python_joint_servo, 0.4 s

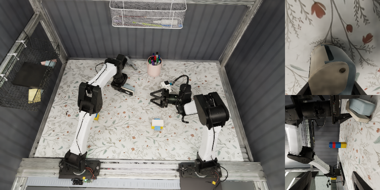R joints 12 116 46 60 -71 77, 358 -61 117, 11 99 -5, 3 -6 -100, 66. L joints -19 145 132 -69 1 -87, 494 136 27, 11 -6 -99, 92 -37 12, 54. Camera -155 -9 940, 54 1 -84, 2 -100 1
right.servo_j([0.205, 2.027, 0.797, 1.054, -1.238, 1.353])
right.gripper.move(0.066)
left.servo_j([-0.330, 2.534, 2.310, -1.208, 0.015, -1.520])
left.gripper.move(0.054)

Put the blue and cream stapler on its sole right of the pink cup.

right.gripper.move(0.065)
left.servo_j([-0.367, 2.473, 2.297, -1.301, 0.010, -1.481])
left.gripper.move(0.044)
